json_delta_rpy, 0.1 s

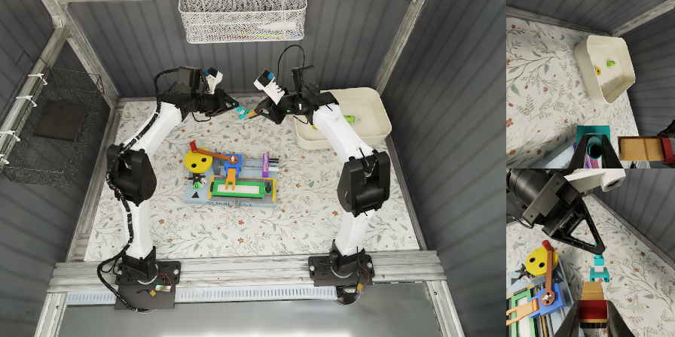R 447 -68 262, 39 77 -50, 87 -48 -7, 25. L 499 18 224, 35 -78 -51, -29 -61 74, 11. Camera -182 -48 959, 50 1 -86, -3 -100 -3

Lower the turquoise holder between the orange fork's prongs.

{"right": {"position": {"x": -0.9, "y": -0.6, "z": -0.2}, "rotation": {"roll": 0.4, "pitch": -0.2, "yaw": -0.1}, "grip": 0.00}, "left": {"position": {"x": 0.3, "y": -0.2, "z": 0.4}, "grip": 0.00}}
